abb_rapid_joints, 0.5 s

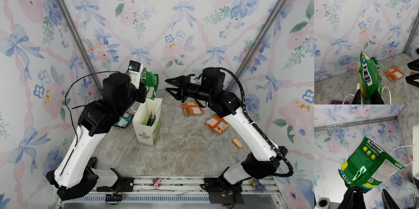R joints 39 90 112 -32 -22 93, 319 24 479, 48 86 -18, -20 -9 -98, 43. L joints -38 76 115 -53 -17 -2, 301 137 509, 91 -33 -25, -35 -94 -4, 20. Camera -116 78 887, 62 -1 -78, 0 -100 1
T_ROB_R: MoveAbsJ [38.7,90.1,111.7,-32.4,-21.7,93.0], vmax, fine, tool0;
T_ROB_R: g_MoveTo 42.7;
T_ROB_L: MoveAbsJ [-38.0,76.2,114.5,-53.2,-17.4,-2.0], vmax, fine, tool0;
T_ROB_L: g_MoveTo 19.6;

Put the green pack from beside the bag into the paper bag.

T_ROB_R: MoveAbsJ [24.7,81.6,92.4,-47.5,-13.0,49.8], vmax, fine, tool0;
T_ROB_R: g_MoveTo 43.7;
T_ROB_L: MoveAbsJ [-37.3,89.8,133.5,-86.9,-17.2,-10.3], vmax, fine, tool0;
T_ROB_L: g_MoveTo 17.3;
